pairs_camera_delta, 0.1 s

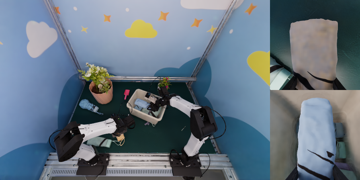R 118 136 907, -59 36 72, 46 -59 67, 45. L -126 302 824, -18 40 90, 89 -32 32, 49. Camera 882, 1 -66 -75

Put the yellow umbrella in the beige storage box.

R: position x=-17 y=+38 z=+22 rotation rx=-2.5 ry=-3.5 rz=-0.3 grip=-45 | L: position x=-2 y=-4 z=-11 rotation rx=+0.3 ry=-0.5 rz=-0.7 grip=-41
